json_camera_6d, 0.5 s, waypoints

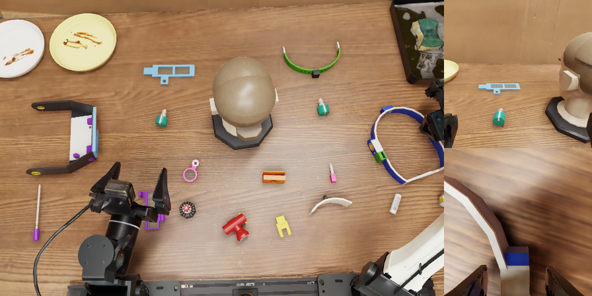R 518 -55 921, -6 8 100, 94 -33 8, 42. L -161 47 730, 18 -91 36, 98 12 -18, 94. Camera 888, -3 -33 -94
{"right": {"position": [0.518, -0.055, 0.921], "rotation": [-0.340, -0.939, 0.057, 0.939, -0.335, 0.082], "gripper": 0.042}, "left": {"position": [-0.161, 0.047, 0.730], "rotation": [-0.121, -0.387, -0.914, 0.976, 0.123, -0.181], "gripper": 0.094}}

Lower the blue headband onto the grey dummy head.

{"right": {"position": [0.501, -0.072, 0.887], "rotation": [-0.342, -0.939, 0.040, 0.937, -0.337, 0.092], "gripper": 0.000}, "left": {"position": [-0.143, 0.042, 0.705], "rotation": [-0.027, -0.458, -0.888, 0.966, 0.217, -0.142], "gripper": 0.094}}
